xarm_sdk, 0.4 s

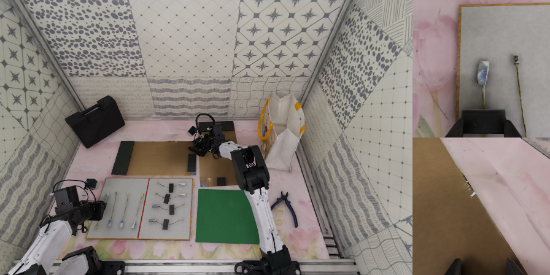R 553 -12 15, 40 74 -54, 89 -47 2, 41. L 223 348 47, 56 -1 -83, -3 -100 0, 37. Camera -116 -79 896, 63 0 -77, 0 -100 0
right.set_servo_cartesian([553.1, -12.4, 14.7, 178.2, -57.2, 63.8])
right.set_gripper_position(371)
left.set_servo_cartesian([223.3, 348.3, 47.0, -179.7, -33.9, -1.9])
left.set_gripper_position(334)

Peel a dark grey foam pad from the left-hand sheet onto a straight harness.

right.set_servo_cartesian([548.2, -15.6, 1.1, 180.3, -54.9, 61.6])
left.set_servo_cartesian([225.9, 347.4, 39.3, -179.9, -35.9, -2.3])
left.set_gripper_position(285)
